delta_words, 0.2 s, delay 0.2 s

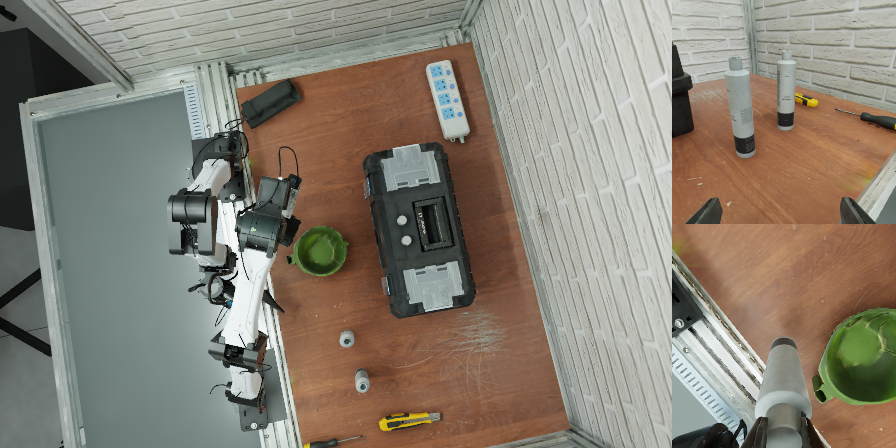R -140 1125 152, 1 98 19, 91 7 -42, 20. L -170 1235 -86, 86 0 -52, -52 0 -86, 70. Camera 1332, -1 99 13, 100 1 0

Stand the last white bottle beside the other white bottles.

R left 5 up 53 near 58 tipaway 4 cw 21 tipleft 3 close 20 L right 0 tipaway 0 close 1
